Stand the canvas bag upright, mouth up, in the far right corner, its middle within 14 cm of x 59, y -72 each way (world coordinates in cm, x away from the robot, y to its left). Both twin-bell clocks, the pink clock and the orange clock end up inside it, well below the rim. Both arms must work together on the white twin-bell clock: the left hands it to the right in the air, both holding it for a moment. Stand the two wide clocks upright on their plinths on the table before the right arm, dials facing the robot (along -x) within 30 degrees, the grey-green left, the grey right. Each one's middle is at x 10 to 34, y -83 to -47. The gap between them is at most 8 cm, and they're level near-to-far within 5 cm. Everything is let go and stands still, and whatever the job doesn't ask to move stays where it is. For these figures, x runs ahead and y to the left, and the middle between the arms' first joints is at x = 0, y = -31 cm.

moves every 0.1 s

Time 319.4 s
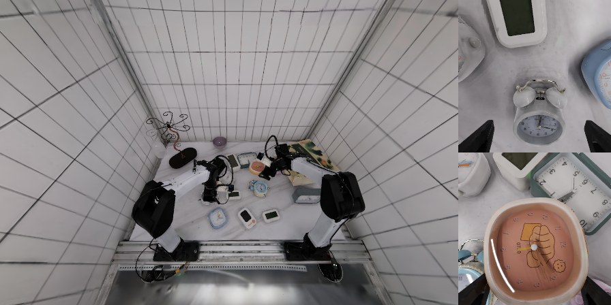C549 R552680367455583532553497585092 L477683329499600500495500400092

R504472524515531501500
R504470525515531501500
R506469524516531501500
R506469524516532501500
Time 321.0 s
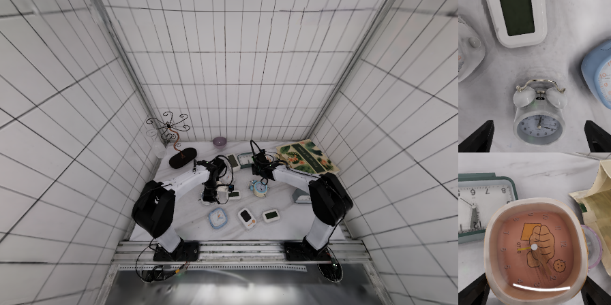C549 R555680373522573564597477492092 L477683329499600500495500400092

R513479514514534498500
R514481511514534498500
R515482509513534497500
R515483507513533496500
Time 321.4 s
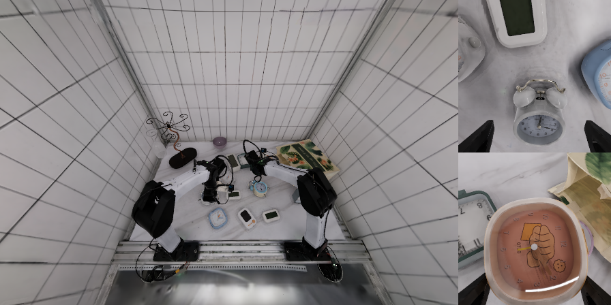C549 R557680375543569558589478460092 L477683329499600500495500400092

R515484506513533496500
R516485504512532495500
R517486502512532494500
R518486501511532493500
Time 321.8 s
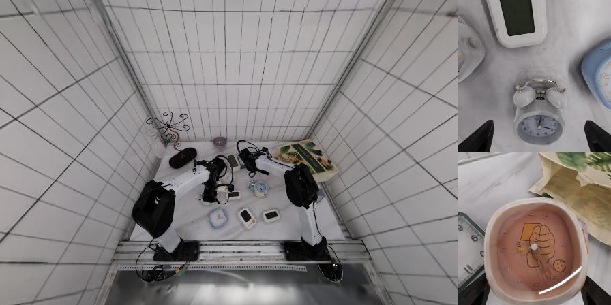C549 R557682378558566547574481435092 L477683329499600500495500400092

R519490499510531492500
R520494498509531492500
R524495496507522491500
R525493496506514491500
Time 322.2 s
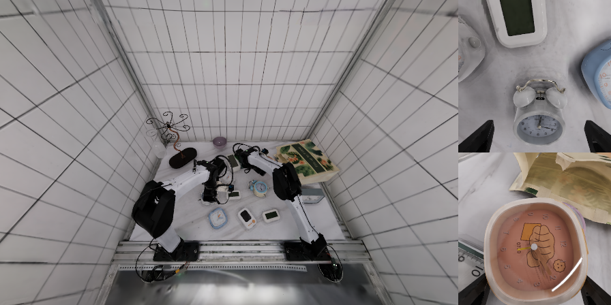C549 R557686379568564535556485419092 L477683329499600500495500400092

R525489496504507491500
R523488502505504492500
R521488505504503492500
R519487507505502493500
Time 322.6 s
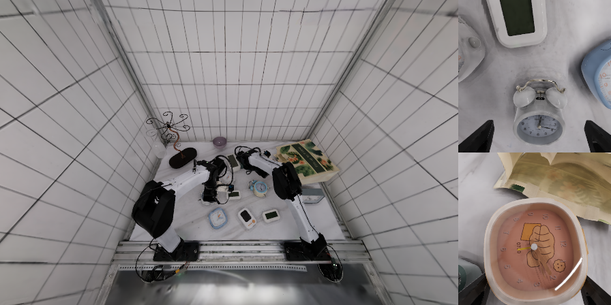C549 R561689376572563530551482416092 L477683329499600500495500400092

R516487509506501493500
R515488509506501493500
R514485508506500493500
R512483508506500493500
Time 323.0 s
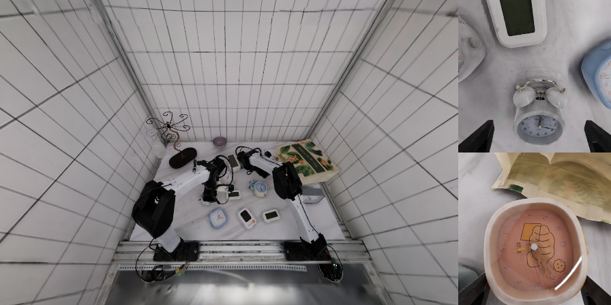C549 R563690377572562530550483415092 L477683329499600500495500400092

R512482507505500493500
R511481507504500494500
R511481507504500494500
R510482506504500494500
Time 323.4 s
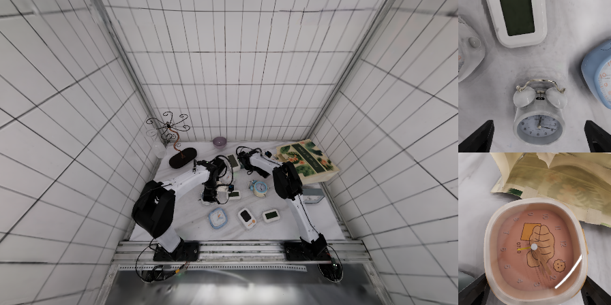C549 R565690377574560531549483415092 L477683329499600500495500400092

R507483505503500495500
R503485503502499497500
R500488502
R499492501
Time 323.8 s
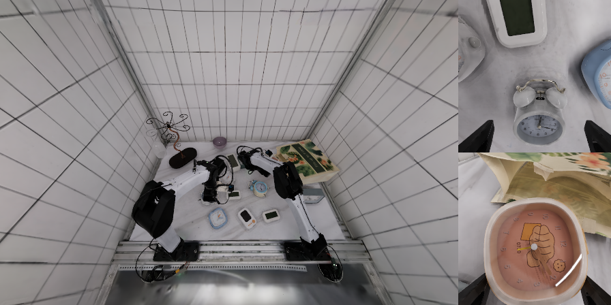C549 R566687378576557532549482415092 L477683329499600500495500400092

R499494501
R498495501
R498496501
R499499500
